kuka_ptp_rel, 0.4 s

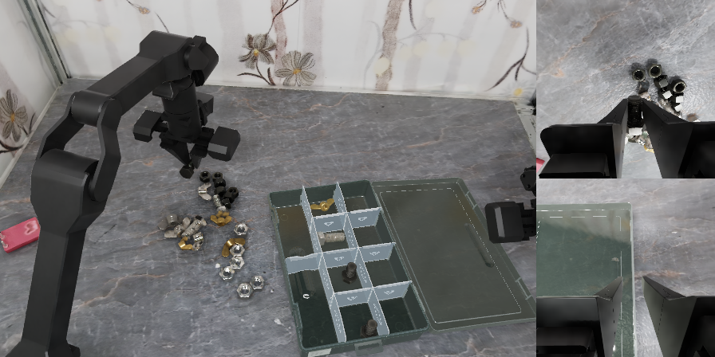R joints -24 93 55 -31 -24 -31, 345 -380 65, 47 24 -85, 24 -96 -14, 22. L joints -15 134 122 -78 0 -1, 441 191 70, 0 0 -100, -23 -97 0, 13. Camera -120 2 701, 64 5 -76, 8 -100 0

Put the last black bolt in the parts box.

R: GRIP(22.7)
L: PTP_REL {A1 -1.27, A2 -0.10, A3 0.20, A4 0.18, A5 0.44, A6 0.91}
L: GRIP(5.7)
